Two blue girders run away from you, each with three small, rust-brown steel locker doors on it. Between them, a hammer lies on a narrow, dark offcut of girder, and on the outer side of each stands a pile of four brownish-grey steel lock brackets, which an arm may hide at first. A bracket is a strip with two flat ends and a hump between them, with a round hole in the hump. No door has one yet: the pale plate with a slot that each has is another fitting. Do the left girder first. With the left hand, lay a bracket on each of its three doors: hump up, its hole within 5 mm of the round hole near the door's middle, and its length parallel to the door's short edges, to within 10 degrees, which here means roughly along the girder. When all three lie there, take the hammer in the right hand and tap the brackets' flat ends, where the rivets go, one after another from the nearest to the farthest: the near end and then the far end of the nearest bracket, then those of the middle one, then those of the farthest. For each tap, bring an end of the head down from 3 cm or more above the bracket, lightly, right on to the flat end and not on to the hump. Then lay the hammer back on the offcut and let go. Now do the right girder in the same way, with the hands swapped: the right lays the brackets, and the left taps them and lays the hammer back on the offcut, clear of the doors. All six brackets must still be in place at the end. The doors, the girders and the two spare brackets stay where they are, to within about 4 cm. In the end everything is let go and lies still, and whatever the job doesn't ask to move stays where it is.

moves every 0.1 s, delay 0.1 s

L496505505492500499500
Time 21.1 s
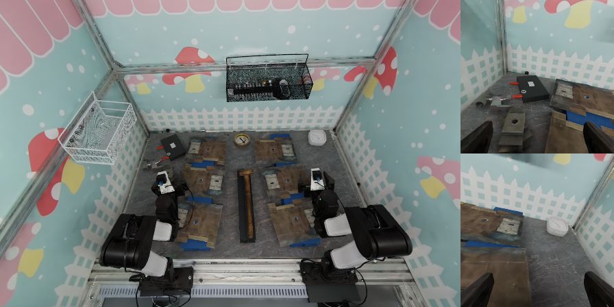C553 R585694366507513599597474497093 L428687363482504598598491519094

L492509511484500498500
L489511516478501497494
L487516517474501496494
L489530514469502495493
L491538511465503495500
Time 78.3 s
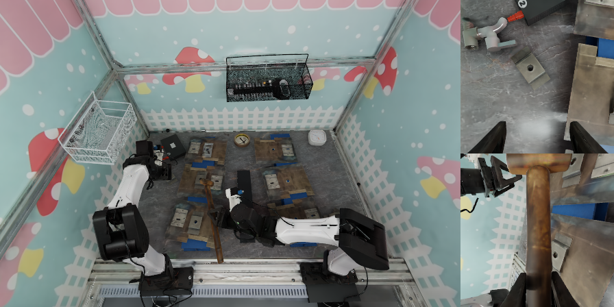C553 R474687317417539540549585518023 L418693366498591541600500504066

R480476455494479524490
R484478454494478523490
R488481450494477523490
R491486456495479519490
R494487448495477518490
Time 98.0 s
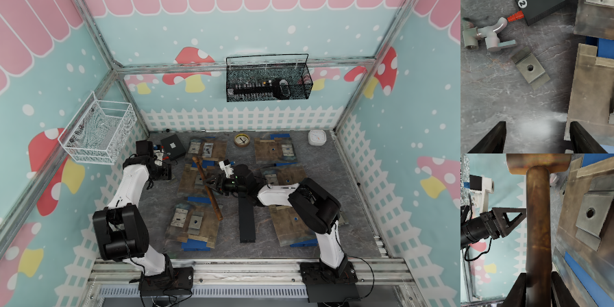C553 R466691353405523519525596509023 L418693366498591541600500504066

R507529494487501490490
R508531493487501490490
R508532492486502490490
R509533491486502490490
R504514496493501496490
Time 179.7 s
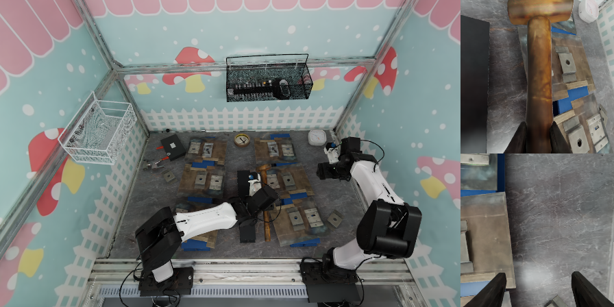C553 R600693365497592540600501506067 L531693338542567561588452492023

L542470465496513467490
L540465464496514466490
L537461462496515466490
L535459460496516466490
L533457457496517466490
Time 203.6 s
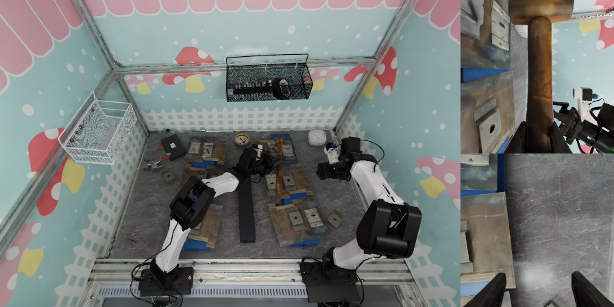C553 R600693365497592540600501506067 L551686381589521540522402502023

L496506527501501502490
L495516518497502505490
L497519511495503506490
L499516510496504505490
L498513510497504504490
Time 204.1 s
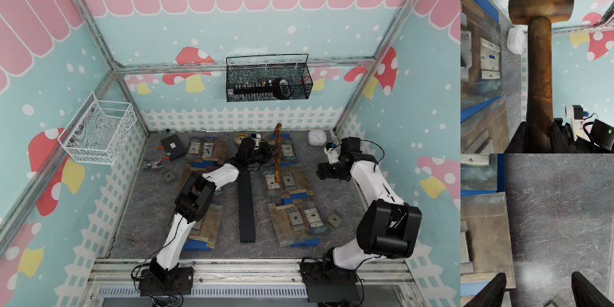C553 R600693365497592540600501506067 L550684393589518542520402499023

L496511510498503504490
L496511509498502504490
L496510507498502504490
L497510506498503503490
L497510506498503503490
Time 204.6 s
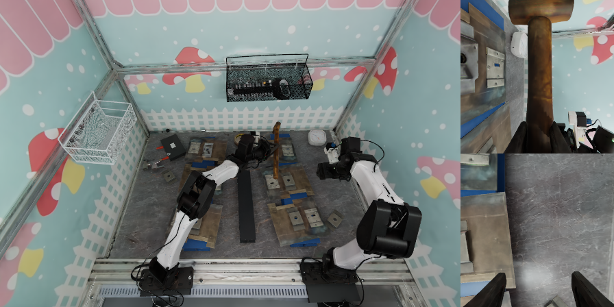C553 R600693365497592540600501506067 L549686398589520542522402501023

L497510505498503503490
L497510502498502503490
L498508499498503503490
L499507497499503503490
L499506498499503502490
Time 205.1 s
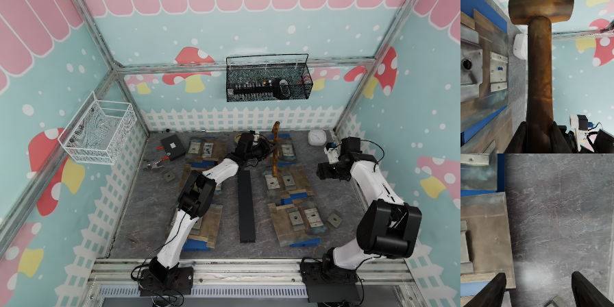C553 R600693365497592540600501506067 L549687400589521541523403502023

L499506498499502502490
L499505498
L499505499
L499503500
L499502500
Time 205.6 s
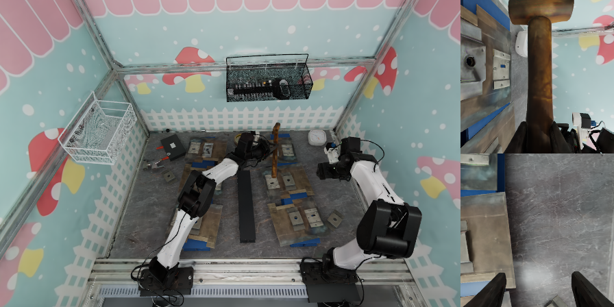C553 R600693365497592540600501506067 L549688399589523539524403502023

hold
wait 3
L500508499497500501490
L499517498494500503490
L498525496491500504490
L497531495488500506490
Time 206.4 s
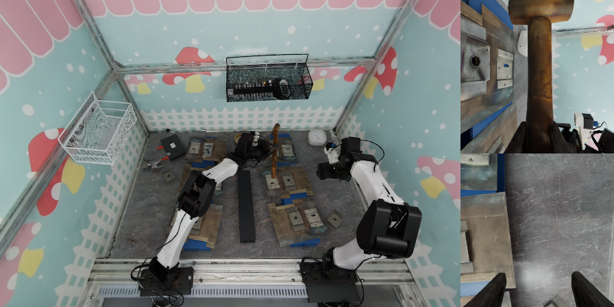C553 R600693365497592540600501506067 L548690399589525539526403504023

L497533494487499506490
L496533493486499506490
L495532493485499506490
L495532492485499506490
L498513496492499502490
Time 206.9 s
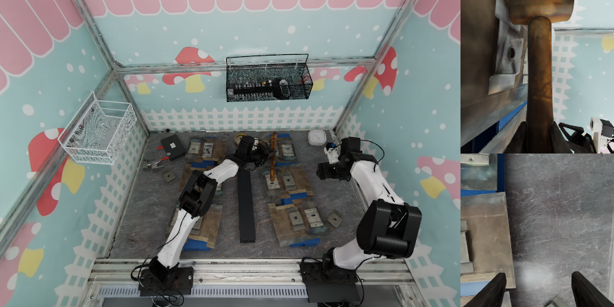C553 R600693365497592540600501506067 L547698397587535536532406514023

L499501499498499499490
L501488501503500496490
L502475504508500494490
L503463505513500492490
L504452506517500490490
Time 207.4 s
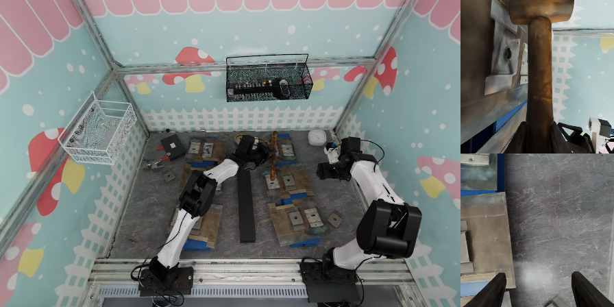C553 R600693365497592540600501506067 L548697398587533536531406512023

L504460494514497498490
L504469483510493507490
L501478471507490515490
L500478462505489519490
L495478458506490521490
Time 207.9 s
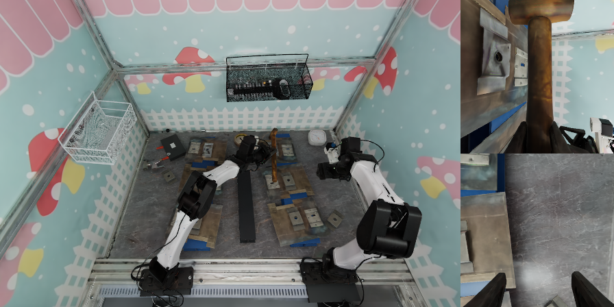C553 R600693365497592540600501506067 L548694395583535543536407506023

L487481460506490523490
L476488463506489525490
L470495464505489527490
L463501465504489528490
L461503464504490528490
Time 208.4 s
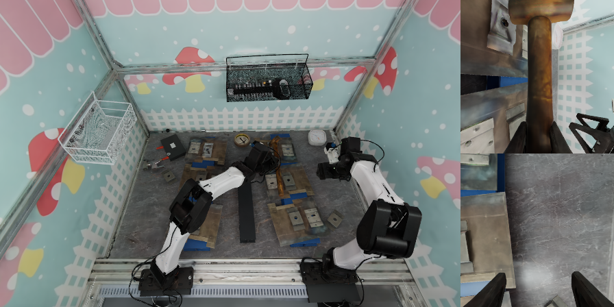C553 R600693365497592540600501506067 L547691379568553550560420503023

L458504464505492529490
L458504462505493529490
L456505462505495529490
L453506463505495530490
L450507465505495531490
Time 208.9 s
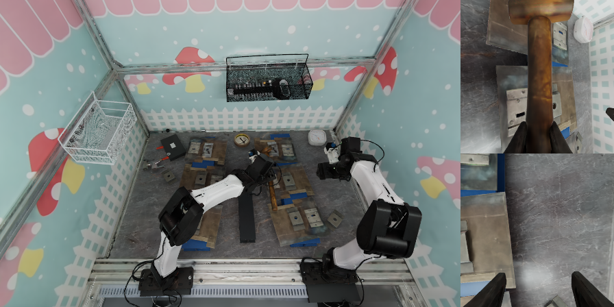C553 R600693365497592540600501506067 L536693365548569555581442502023

L447506467506495531490
L456504476505496524490
L456503478505496523490
L458502481505496522490
L457502480505496523490
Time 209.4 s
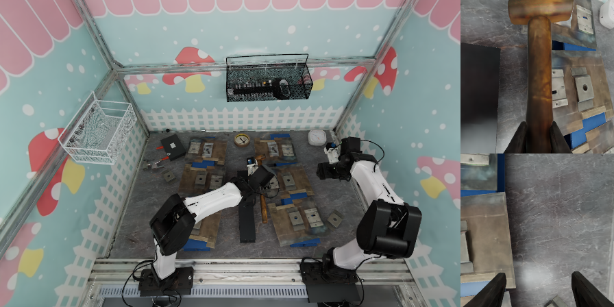C553 R600693365497592540600501506067 L526696356530576558593463499023

L463501483504496519490
L466504486503496518490
L467507488502496517490
L468509488502496516490
L468510488502496516490
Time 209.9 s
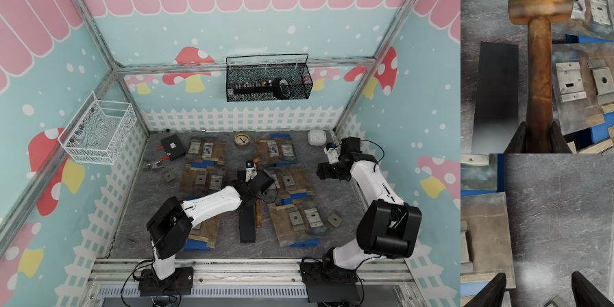C553 R600693365497592540600501506067 L521697352521578559597476497023

L470509488502496515490
L470507489502496515490
L471507490502496515490
L470507490502496515490
L471506491502496514490
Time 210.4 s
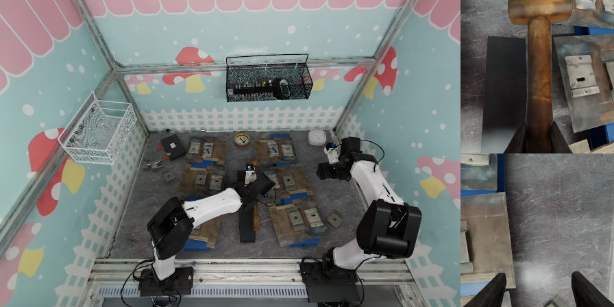C553 R600693365497592540600501506067 L519699350517579559598482497023

L472506492502496513490
L474504493502496512490
L475503493502496511490
L475503493502496511490
L475503493502496511490
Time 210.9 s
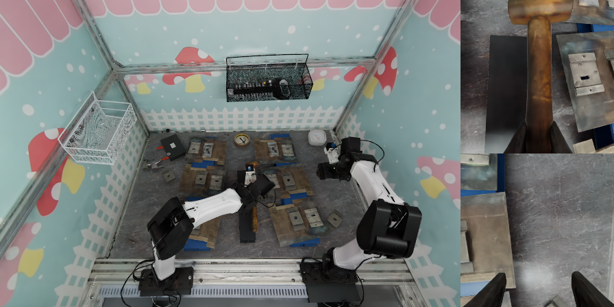C553 R600693365497592540600501506067 L518700350515579559599484496023

L477502494502496510490
L482498497502496507490
L488495501502497504490
L493496502502497502490
L497499501
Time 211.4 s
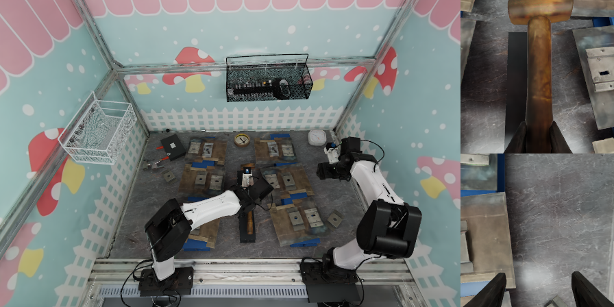C553 R600693365497592540600501506067 L513701348507580560600493498023

L499502501
L500502500
L501502500
L501502500
L501502500
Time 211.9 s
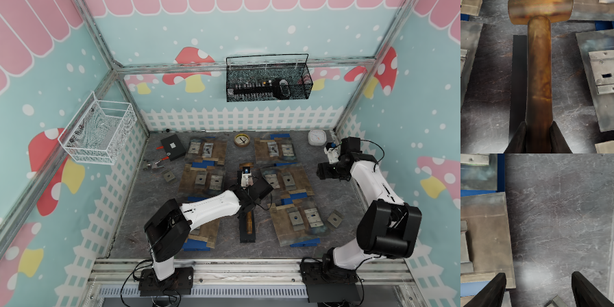C553 R600693365497592540600501506067 L512700348505579561600494499023

L501502500
L501502500
L501502500
L501502500
L501502500
L501502500
L501502500
L501502500
L501502500
L501510500498501502490
L500517499497501503490
L500522499496501505490
L500523498496501505490
L501519498497501504490
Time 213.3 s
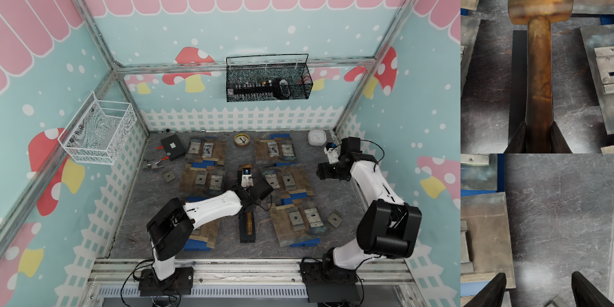C553 R600693365497592540600501506067 L512704348503580560600496500023

L501514499497501503490
L500512499498500502490
L500513499498501502490
L500514499498501503490
L500515499497501503490
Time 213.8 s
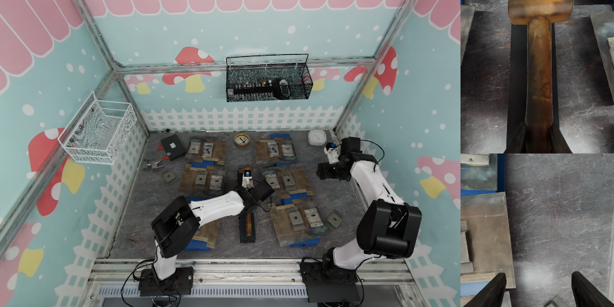C553 R600693365497592540600501506067 L511708348500581558600500500023

L500513499498500503490
L500510499
L500505499
L500503500
L500503500
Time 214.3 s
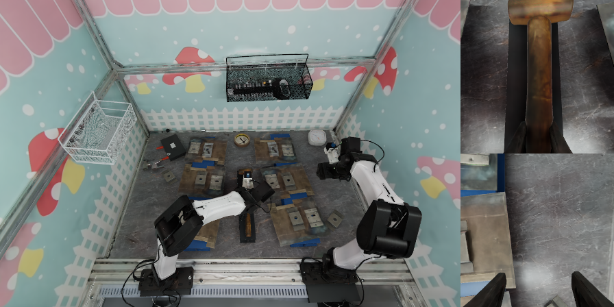C553 R600693365497592540600501506067 L511710348499582557600502500023

L501503500
L500503500
L500503500
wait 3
L501500500499501500530
L501500500499501500530
L501500499499501500525
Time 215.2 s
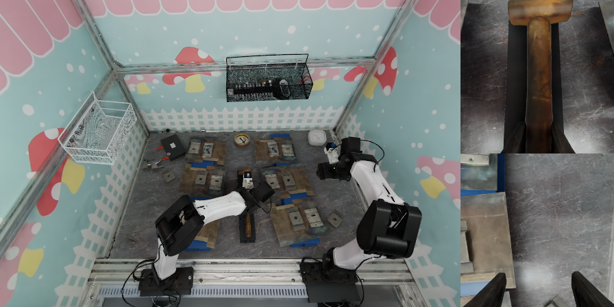C553 R600693365497592540600501506067 L512710348499582557600501500038

L496506495497501502500
L493508493496501503500
L493508493496501503500
L493508494497501503500
L496490495500501498500
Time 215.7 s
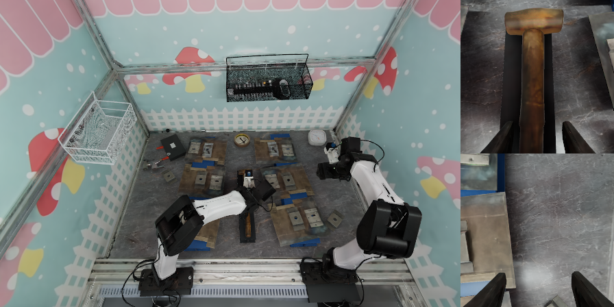C553 R600693365497592540600501506067 L513709349500581558600500500051

L499470497503501494500
L489457502503500493500
L479450508502500493500
L466463509497500498500
L456480509493500502500
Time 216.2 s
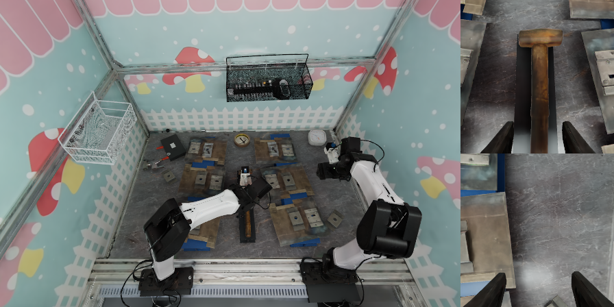C553 R600693365497592540600501506067 L509699349504580560600495501051

L454492505490501506500
L469497500492502504500
L470493496492503503515
L467488495492503502515
L459483496492502501509
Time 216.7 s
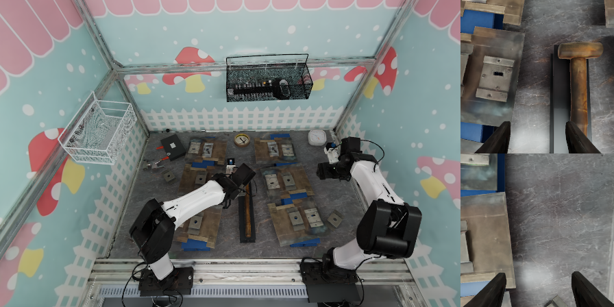C553 R600693365497592540600501506067 L494696353498585553600501503062

L469485496494501500500
L470487492494502500514
L469488489493503501514
L461486488492502500508
L469487491494501500500
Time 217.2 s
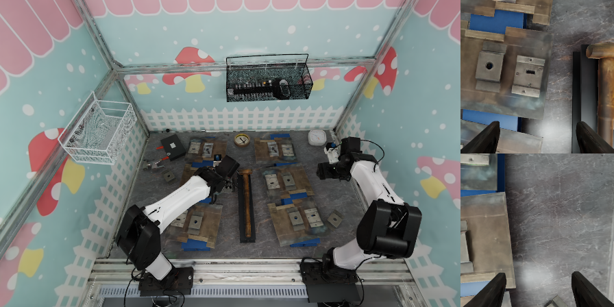C553 R600693365497592540600501506067 L480690352496588547600503504080

L471487487494502499514
L471489483493503499514
L466487482492502499507
L472488485494502499500
L479490484494503498500
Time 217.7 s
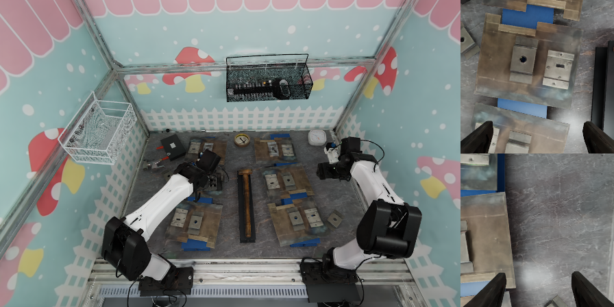C553 R600693365497592540600501506067 L466685349494591540600503506093

L484492484495503498500
L484492485496502497500
L486492486497502497500
L488494488497502497500
L491496490497502498500
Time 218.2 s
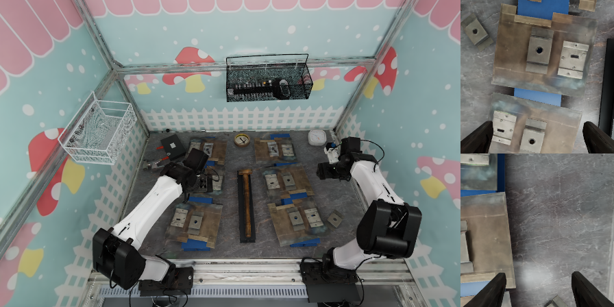C553 R600693365497592540600501506067 L458682345495593536600503506093

L493497491497502498500
L494496492498502498500
L493495492498501497500
L493494492499501497500
L495495494
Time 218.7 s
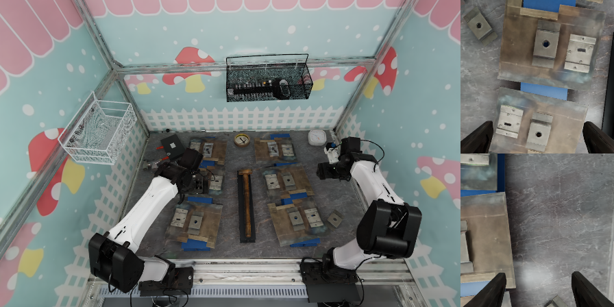C553 R600693365497592540600501506067 L455681343496594533600503505093

L499496495
L500498497
L501498498
L501498498
L501498498
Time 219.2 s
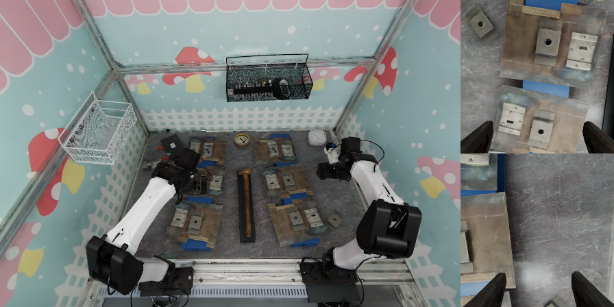C553 R600693365497592540600501506067 L454681342496595532600502505093

L500498498
L500498499
hold
hold
hold
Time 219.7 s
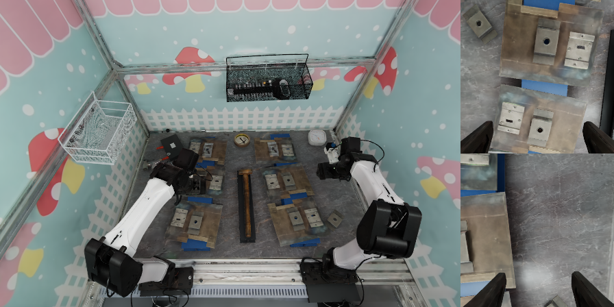C553 R600693365497592540600501506067 L454680341498594533600500504093

hold
hold
hold
hold
hold
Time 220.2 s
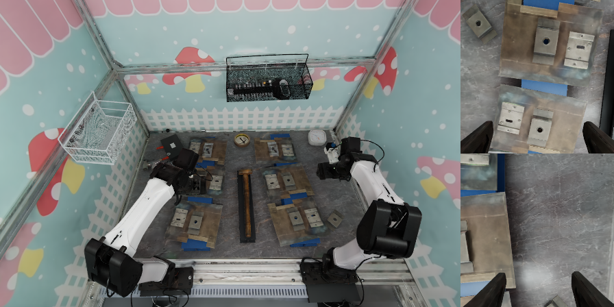C553 R600693365497592540600501506067 L454680341498594533600500504093

hold
hold
hold
hold
hold
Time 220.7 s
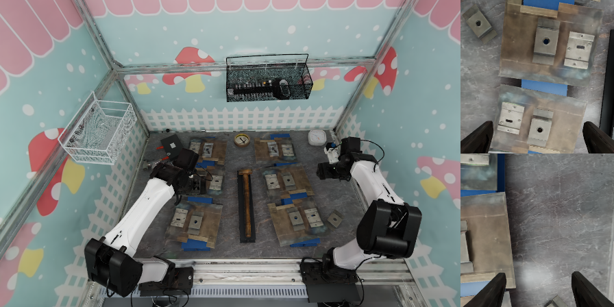C553 R600693365497592540600501506067 L454680341498594533600500504093

done
